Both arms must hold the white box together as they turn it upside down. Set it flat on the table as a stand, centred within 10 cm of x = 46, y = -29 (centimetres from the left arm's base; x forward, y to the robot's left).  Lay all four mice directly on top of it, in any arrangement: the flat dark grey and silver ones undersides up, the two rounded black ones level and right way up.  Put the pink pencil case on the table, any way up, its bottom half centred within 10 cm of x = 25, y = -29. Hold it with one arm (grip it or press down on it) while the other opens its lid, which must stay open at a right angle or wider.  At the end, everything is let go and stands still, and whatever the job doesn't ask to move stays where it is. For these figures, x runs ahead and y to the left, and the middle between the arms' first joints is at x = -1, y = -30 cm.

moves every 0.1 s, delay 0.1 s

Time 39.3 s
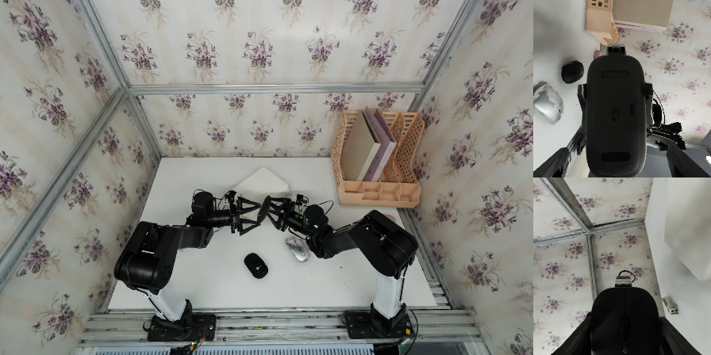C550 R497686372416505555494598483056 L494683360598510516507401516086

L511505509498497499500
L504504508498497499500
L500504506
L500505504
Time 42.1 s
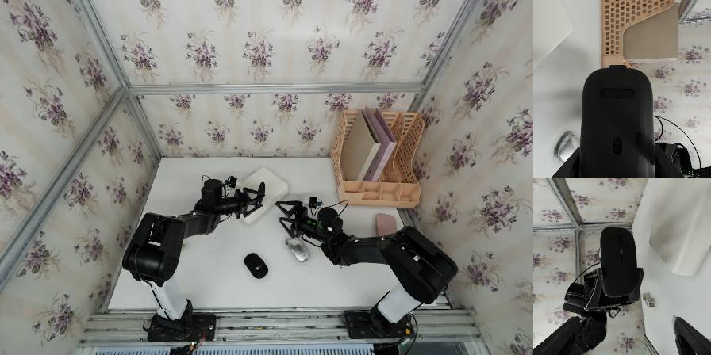C550 R508685364419518556516598490084 L495686379590524537526403501056

R513530494501499469500 L496528523509494529490
R512528493502497469500 L494526521509496529490
R513528492501495468500 L492525517509498530490
R514529490501494468500 L492524514508499530490
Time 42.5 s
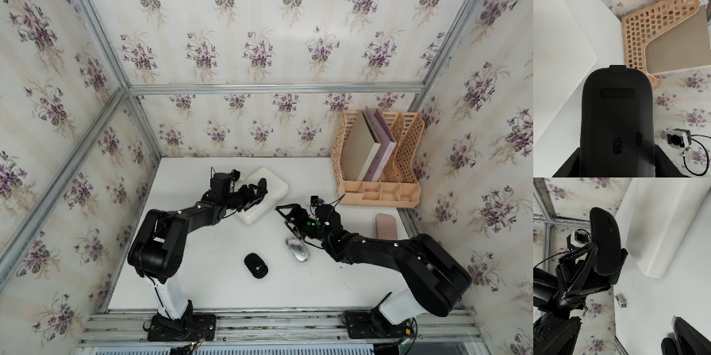C550 R511690363425536556539592494084 L495691387579541546550413493056

R515529489501493467500 L491524510507501531490
R515529488500492467500 L490522508506502531490
R515528488500490467500 L488521505505504531490
R516526488500489468500 L487520503505505531490
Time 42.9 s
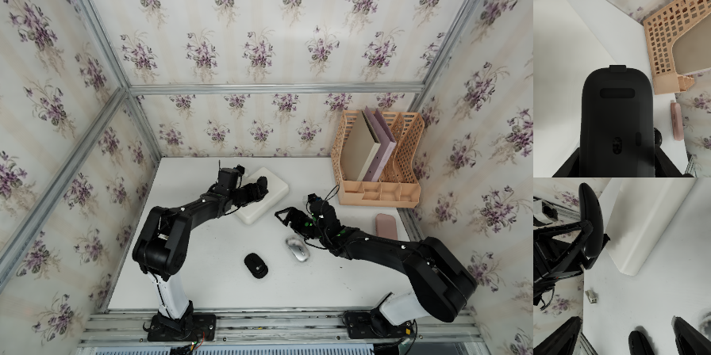C550 R513695361433553552562578500084 L494695392565557550571431486056

R517526487500488468500 L485518500504506531490
R518527485499487468500 L485517499503507531490
R518529485498487468500 L484515497502508531490
R519530485497486468500 L484513496502509531490
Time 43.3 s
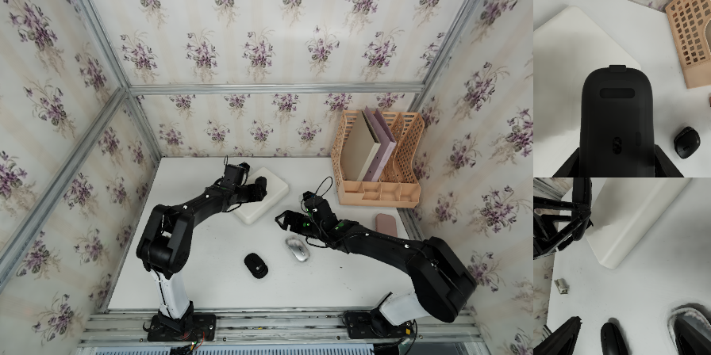C550 R515697360443567548579560510084 L491698393550570551586454478056

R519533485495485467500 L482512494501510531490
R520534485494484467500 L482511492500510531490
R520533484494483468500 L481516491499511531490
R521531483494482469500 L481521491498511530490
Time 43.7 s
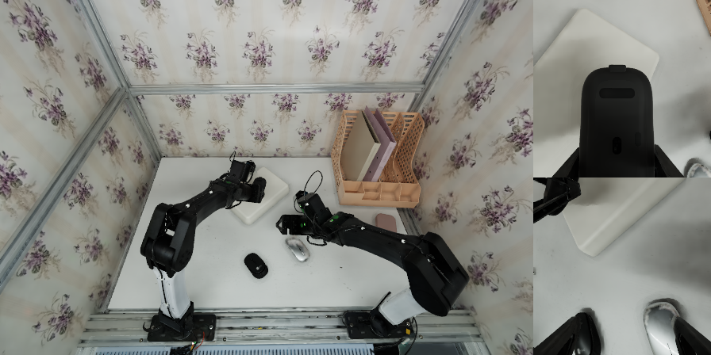C550 R518701359455579541589540522084 L488699394535579550593479469056

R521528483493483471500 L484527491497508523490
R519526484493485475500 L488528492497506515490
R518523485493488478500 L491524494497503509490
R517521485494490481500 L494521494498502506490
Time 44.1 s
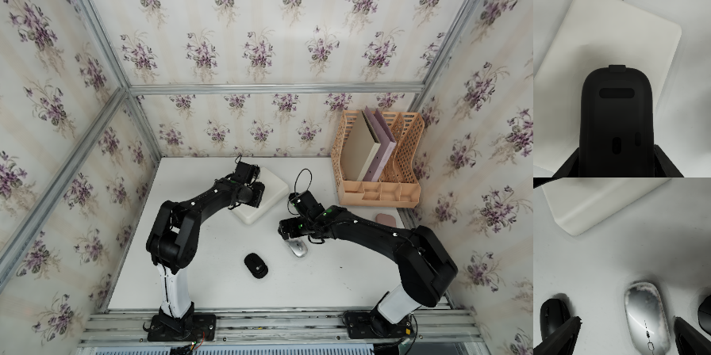C550 R520705357466588534591521535084 L485705393523585547592496462056

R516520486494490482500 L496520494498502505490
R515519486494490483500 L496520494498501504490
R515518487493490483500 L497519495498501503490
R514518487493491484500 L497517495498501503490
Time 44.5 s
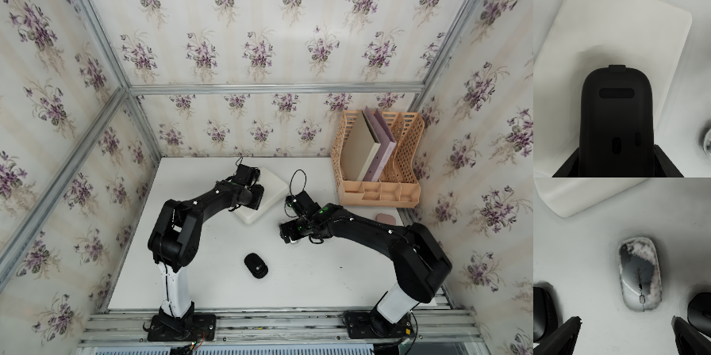C550 R522707356473592530590512543084 L484708393521586547592499461056

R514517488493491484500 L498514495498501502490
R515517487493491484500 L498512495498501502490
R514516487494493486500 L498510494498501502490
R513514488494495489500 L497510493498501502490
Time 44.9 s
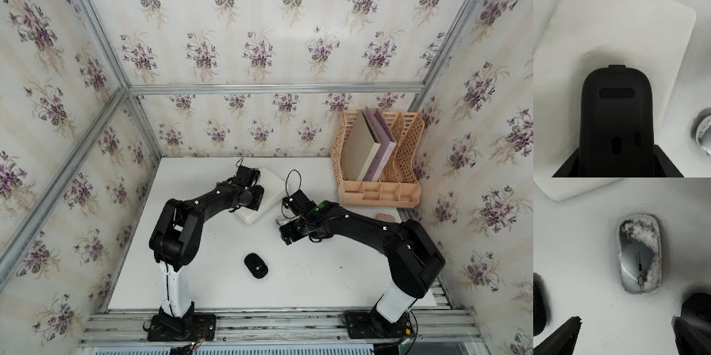C550 R523708355479594526587505549084 L484709393521586547592499461056

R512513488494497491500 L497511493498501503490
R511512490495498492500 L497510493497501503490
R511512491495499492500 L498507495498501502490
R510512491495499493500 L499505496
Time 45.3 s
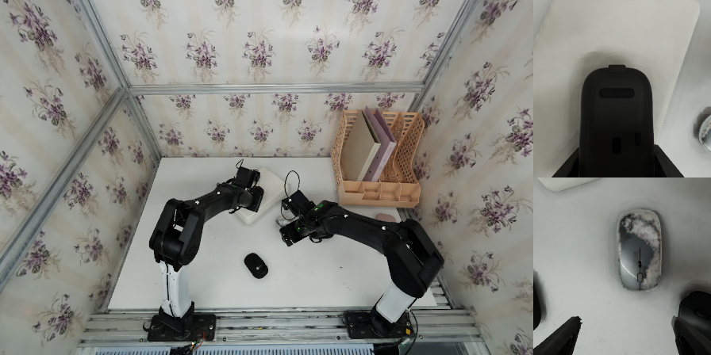C550 R523709354481595525586503552084 L484711392520586547592499461056

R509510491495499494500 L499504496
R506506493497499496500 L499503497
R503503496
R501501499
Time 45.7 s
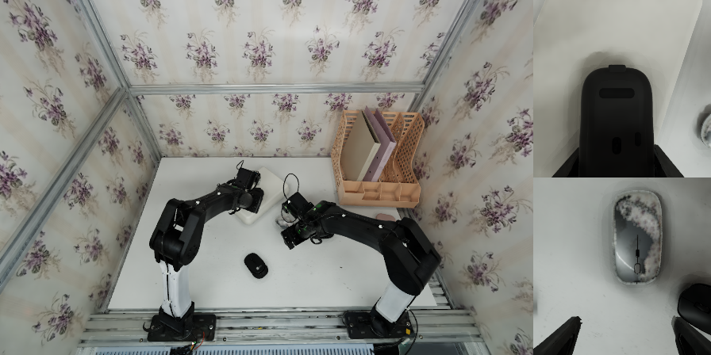C550 R526711352486597521585501552084 L484712391520587546592500460056

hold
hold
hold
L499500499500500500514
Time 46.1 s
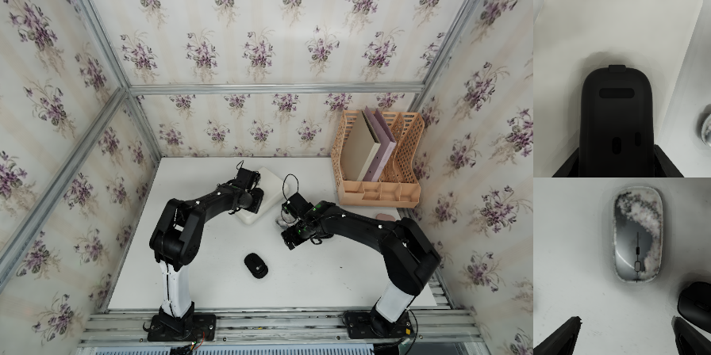C550 R526712352487597521585500553084 L484712391520587546592500460056

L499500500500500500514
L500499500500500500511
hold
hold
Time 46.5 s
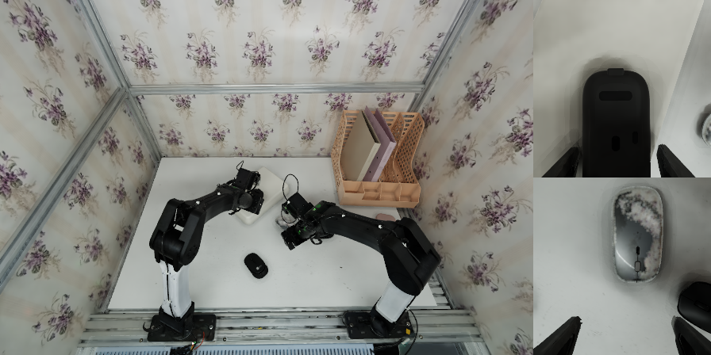C550 R526712352487597521585500553084 L483712391520587545592500460068

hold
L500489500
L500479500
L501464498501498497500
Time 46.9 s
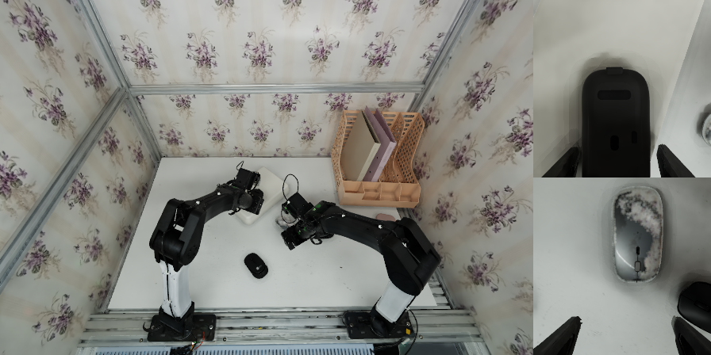C550 R526712352487597521585500553084 L483713390519588544592500460068

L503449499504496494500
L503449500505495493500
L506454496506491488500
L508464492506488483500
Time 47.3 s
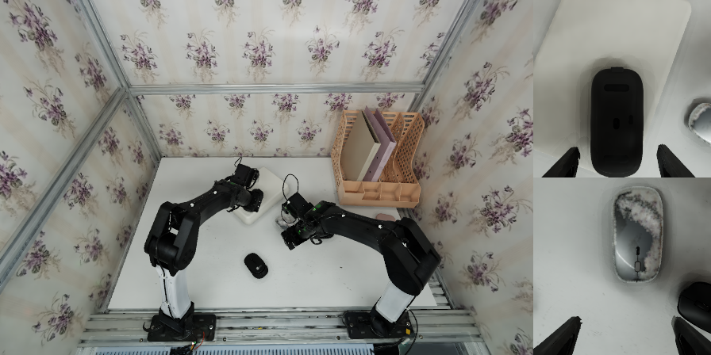C550 R526712352487597521585500553084 L483704389520587546593498463068

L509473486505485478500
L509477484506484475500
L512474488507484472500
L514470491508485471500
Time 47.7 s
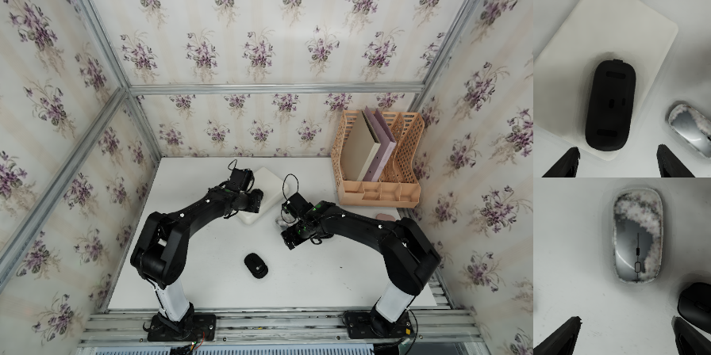C550 R526712352487597521585500553084 L483701383525582551596486476068

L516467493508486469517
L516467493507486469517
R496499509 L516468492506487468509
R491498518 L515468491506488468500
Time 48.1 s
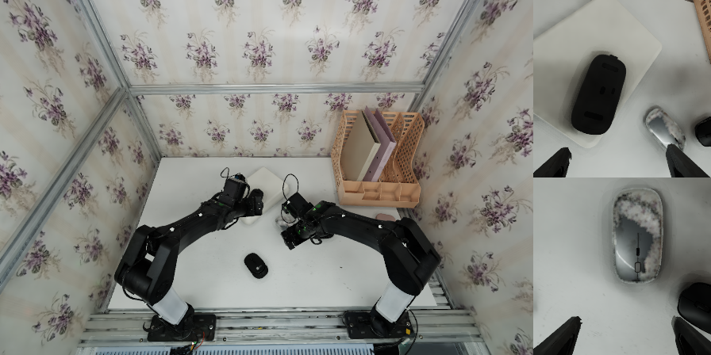C550 R526712352487597521585500553084 L484697378535573558593464490084

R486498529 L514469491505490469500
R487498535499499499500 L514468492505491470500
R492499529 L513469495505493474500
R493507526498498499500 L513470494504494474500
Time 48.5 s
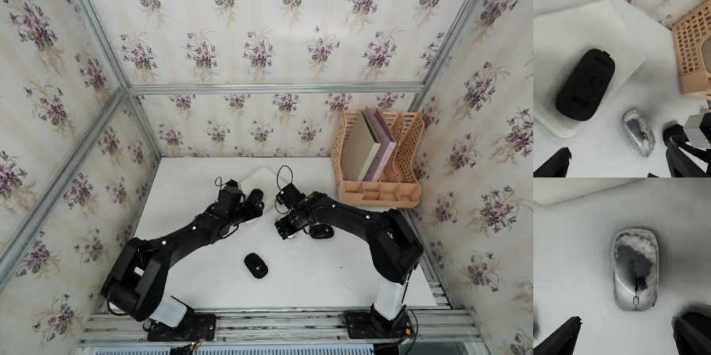C550 R520711363486596523585500552084 L486694374544563564582443500084

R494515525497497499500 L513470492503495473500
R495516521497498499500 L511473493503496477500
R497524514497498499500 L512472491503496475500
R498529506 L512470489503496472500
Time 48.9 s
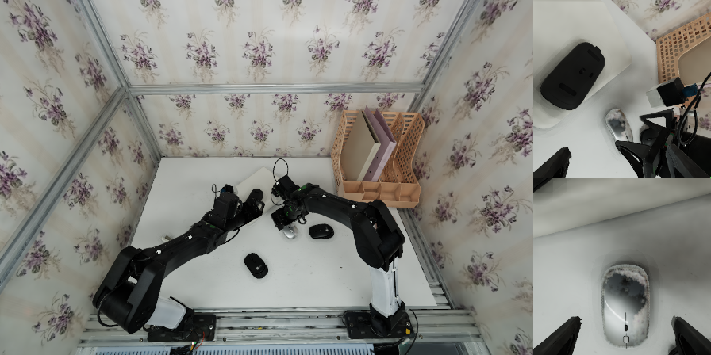C550 R517715372487596523585499553084 L488691371550555567570429506084

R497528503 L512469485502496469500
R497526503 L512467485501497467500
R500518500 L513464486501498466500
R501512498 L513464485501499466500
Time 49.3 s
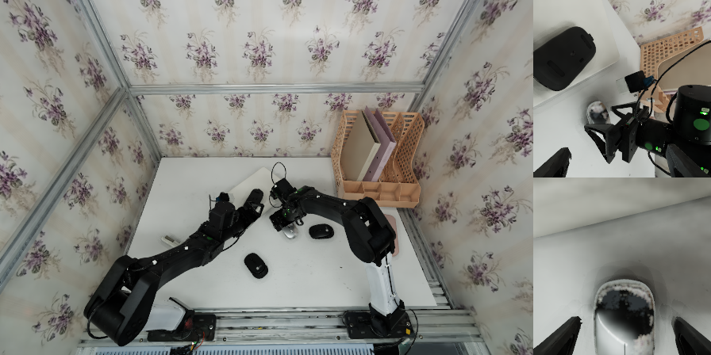C550 R516722374487597522584499554084 L489688366558543569551415511084

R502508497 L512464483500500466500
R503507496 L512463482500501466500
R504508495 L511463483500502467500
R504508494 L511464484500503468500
